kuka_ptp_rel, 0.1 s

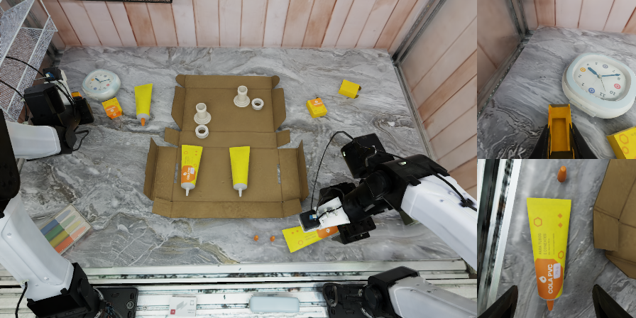R joints 15 70 42 -60 -14 -91, 163 -218 67, -4 24 -97, 96 28 3, 75. L joints 14 117 56 31 0 0, 506 431 45, 84 21 -51, 24 -97 0, 20. Camera -5 8 702, 45 -3 -89, -2 -100 3

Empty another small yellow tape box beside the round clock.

R: PTP_REL {A1 -0.04, A2 0.09, A3 0.13, A4 -0.12, A5 0.06, A6 0.02}
R: GRIP(75.5)
L: GRIP(18.7)
